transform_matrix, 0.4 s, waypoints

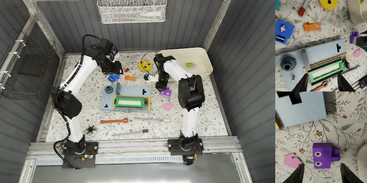R 361 -194 79, 0 0 -100, 96 -28 0, 63. L 386 71 218, 22 -38 -90, -28 -90 32, 46. Camera -182 -48 959, 50 1 -86, -3 -100 -3
right matrix: 0.276 0.961 0.001 0.361 0.961 -0.276 -0.003 -0.194 -0.003 0.002 -1.000 0.079; gripper: 0.063
left matrix: 0.934 -0.283 0.217 0.386 -0.185 -0.904 -0.385 0.071 0.305 0.319 -0.897 0.218; gripper: 0.046

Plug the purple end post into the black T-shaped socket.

right matrix: 0.275 0.961 0.001 0.361 0.961 -0.275 -0.003 -0.194 -0.003 0.001 -1.000 0.079
left matrix: 0.941 -0.276 0.196 0.383 -0.183 -0.902 -0.391 0.068 0.284 0.332 -0.899 0.215
